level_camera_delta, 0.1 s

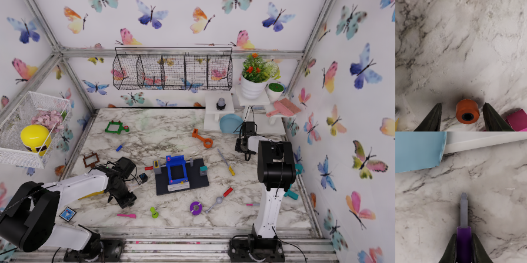R 258 866 598, 13 87 48, 97 0 -25, 15. L -296 858 318, 3 100 4, 66 1 -75, 53. Camera 881, 1 77 63, 100 -1 0

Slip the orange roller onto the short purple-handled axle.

R500500500500500500485 L499508493496500501499
